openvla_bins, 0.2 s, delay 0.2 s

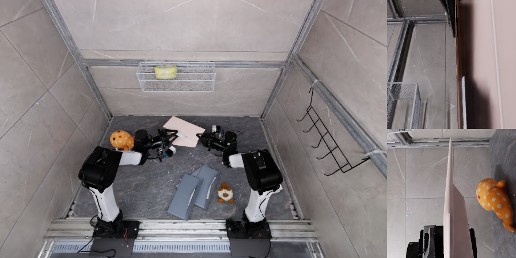R 28 37 898, -87 -37 32, -1 67 74, 5. L -97 27 893, 90 -33 29, -1 64 76, 29. Camera 894, 1 -65 -76

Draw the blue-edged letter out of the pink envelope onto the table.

128 128 128 128 128 128 0 128 128 127 128 128 128 38
